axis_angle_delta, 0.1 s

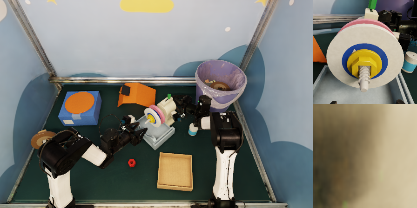R 541 -166 110, 63 77 -13, 9 9 99, 51. L 364 17 112, 70 -71 -11, -68 -70 20, 57. Camera -133 -43 882, 64 -2 -76, 0 -100 2

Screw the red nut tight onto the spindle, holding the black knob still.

right position: 0.0 0.0 0.0; rotation: -0.40 0.25 -0.88 0.1; gripper: 0.9
left position: -2.3 0.8 0.5; rotation: 0.00 0.85 0.53 11.7; gripper: 5.8
